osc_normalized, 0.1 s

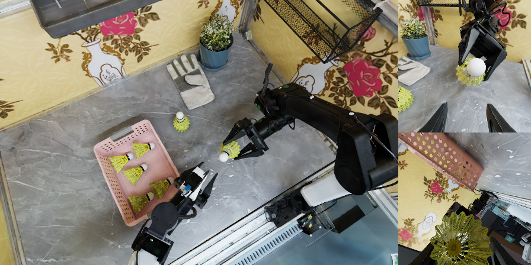R 246 -174 155, -5 95 -32, -79 -23 -57, 60. L 224 -73 163, 37 -91 -16, -92 -38 3, 49. Camera 155 -3 754, 29 -17 -94, -48 -88 1

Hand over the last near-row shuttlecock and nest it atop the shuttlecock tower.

[0.000, 0.000, 0.000, -0.005, -0.004, -0.004, -0.22, 0.000, 0.006, 0.000, 0.000, 0.000, 0.000, -0.07]
